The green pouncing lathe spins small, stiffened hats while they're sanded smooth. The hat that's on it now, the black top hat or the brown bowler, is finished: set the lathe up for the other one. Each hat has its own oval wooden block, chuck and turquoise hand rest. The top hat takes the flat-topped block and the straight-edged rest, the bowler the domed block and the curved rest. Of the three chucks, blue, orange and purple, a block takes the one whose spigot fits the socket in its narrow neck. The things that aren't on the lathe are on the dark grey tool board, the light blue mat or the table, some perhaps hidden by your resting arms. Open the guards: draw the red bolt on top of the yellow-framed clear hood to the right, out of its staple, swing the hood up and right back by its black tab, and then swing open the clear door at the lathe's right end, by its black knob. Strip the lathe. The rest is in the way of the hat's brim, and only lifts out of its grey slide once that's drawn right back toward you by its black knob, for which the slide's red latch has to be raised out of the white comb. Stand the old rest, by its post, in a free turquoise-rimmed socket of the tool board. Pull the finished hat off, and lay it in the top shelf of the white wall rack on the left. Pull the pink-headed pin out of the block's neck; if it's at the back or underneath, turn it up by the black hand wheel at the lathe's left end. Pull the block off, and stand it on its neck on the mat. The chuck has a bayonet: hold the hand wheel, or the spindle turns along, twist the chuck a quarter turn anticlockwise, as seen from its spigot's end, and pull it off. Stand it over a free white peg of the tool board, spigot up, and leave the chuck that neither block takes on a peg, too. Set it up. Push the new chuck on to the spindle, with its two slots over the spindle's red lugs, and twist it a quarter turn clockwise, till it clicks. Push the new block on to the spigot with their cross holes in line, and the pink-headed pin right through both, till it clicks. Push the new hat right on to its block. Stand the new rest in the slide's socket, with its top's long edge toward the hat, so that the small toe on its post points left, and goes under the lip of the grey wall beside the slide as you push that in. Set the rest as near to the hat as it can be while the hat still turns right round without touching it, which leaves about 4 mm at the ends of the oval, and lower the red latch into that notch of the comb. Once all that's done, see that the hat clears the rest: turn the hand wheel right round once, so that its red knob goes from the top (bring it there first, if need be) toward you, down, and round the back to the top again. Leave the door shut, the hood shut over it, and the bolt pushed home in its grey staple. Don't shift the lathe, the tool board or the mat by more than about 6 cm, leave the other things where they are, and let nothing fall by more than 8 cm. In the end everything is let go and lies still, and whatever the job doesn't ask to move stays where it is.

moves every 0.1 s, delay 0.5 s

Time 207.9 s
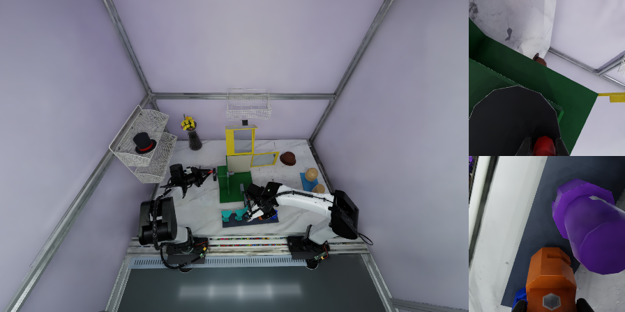C551 R539701316502600499457502590032 L467684369577527558496412547016

R500489500
R499490500
R500493500
R500497500
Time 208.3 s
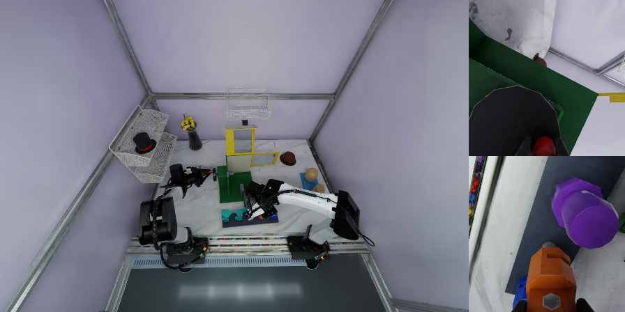C551 R540699316503600498457503590032 L467684369577527558496412547016

hold
hold
hold
hold
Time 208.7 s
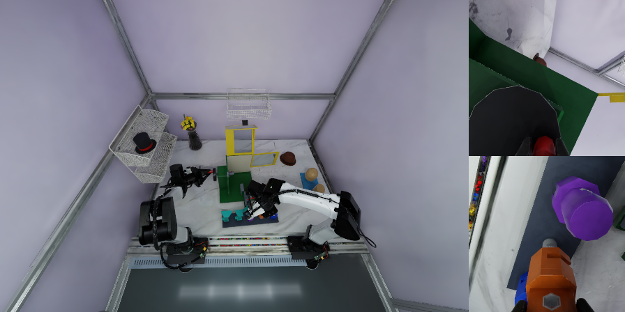C551 R539696316501600499457502590032 L467684369577527558496412547016

R498488507503497506490
R497475515505494511490
R496469518507492514490
R495471519507492514490
R495481516506490514490
R493487517506489514490
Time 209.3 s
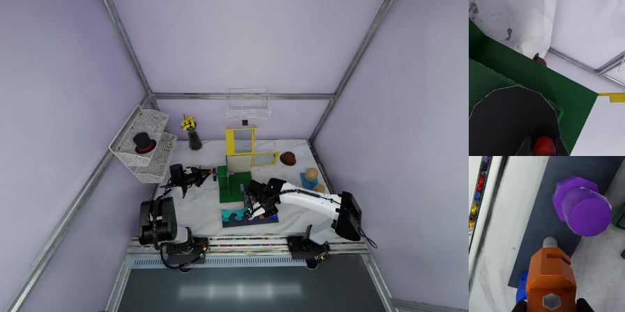C551 R540696316501600499457501590032 L467684369577527558496412547016

R491490521507488518490
R489493522509486520490
R488497524510485522490
R485498525511483523490
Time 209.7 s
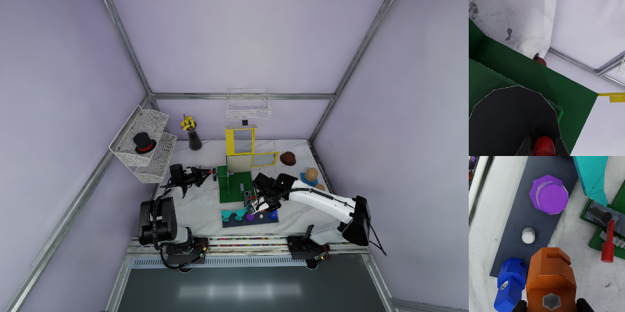C551 R540686322488599507452488587032 L467684369577527558496412547016

R482498526511483524490
R481497524511484523490
R480496524512484524490
R480495524513483525490
